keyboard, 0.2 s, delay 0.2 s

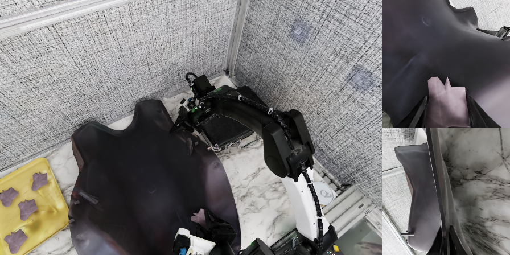R -68 641 383, -78 57 -25, 60 79 -9, 8. L 33 629 86, -34 51 79, 39 -69 61, 50. Camera 752, -1 85 53, 100 1 0

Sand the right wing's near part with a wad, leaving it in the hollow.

R> x7 L> a1 f10 s3 k1 l4 x39
